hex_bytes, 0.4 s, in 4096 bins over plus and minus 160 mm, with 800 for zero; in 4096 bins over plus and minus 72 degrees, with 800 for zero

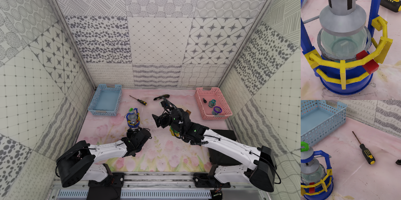R 60 615 410, -54 38 75, 81 0 58, 85. L -96 782 393, -16 49 86, 98 1 17, 43. Camera 886, 1 77 63, 100 -1 0

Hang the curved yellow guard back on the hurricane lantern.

8008008008008008001C982584E6FC7CA80A7D11A9
